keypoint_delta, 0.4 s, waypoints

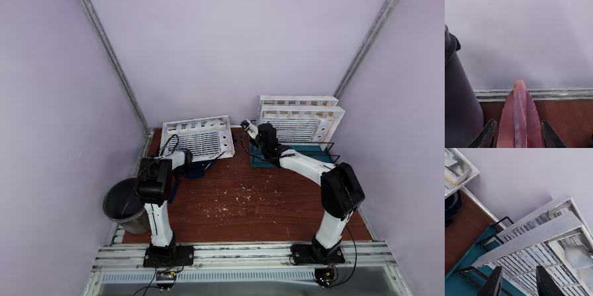R 170 632 631, -3 32 95, 64 -72 26, 33. L -357 744 449, -96 28 3, 3 0 100, 41. Camera 861, -1 78 63, 100 1 0

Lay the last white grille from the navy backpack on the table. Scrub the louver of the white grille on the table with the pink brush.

R465512531478530477509558483 L500498499501503506500503497
